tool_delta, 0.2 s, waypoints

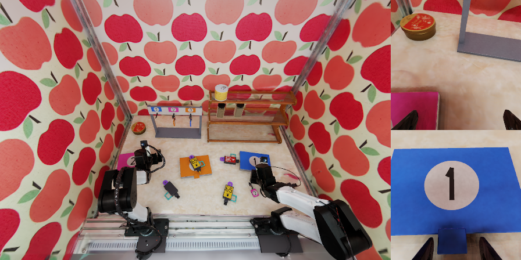R 354 860 395, 13 71 69, 98 -1 -18, 52. L -266 821 509, -5 49 87, 99 -10 11, 95. Camera 889, 0 77 64, 100 0 0

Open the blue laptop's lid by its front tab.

R499499501502500499499
